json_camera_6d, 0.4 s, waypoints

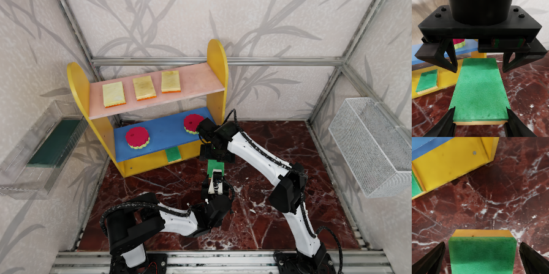R 45 91 862, -3 38 92, 100 9 0, 93. L 38 164 819, 7 -65 75, 100 9 -1, 56. Camera 879, 0 -64 -77
{"right": {"position": [0.045, 0.091, 0.862], "rotation": [0.078, -0.919, 0.385, 0.996, 0.085, 0.002], "gripper": 0.093}, "left": {"position": [0.038, 0.164, 0.819], "rotation": [0.060, -0.752, -0.657, 0.996, 0.089, -0.010], "gripper": 0.056}}

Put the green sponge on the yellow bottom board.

{"right": {"position": [0.050, 0.060, 0.835], "rotation": [0.080, -0.926, 0.369, 0.996, 0.086, 0.000], "gripper": 0.094}, "left": {"position": [0.029, 0.193, 0.830], "rotation": [0.045, -0.765, -0.643, 0.999, 0.039, 0.024], "gripper": 0.045}}
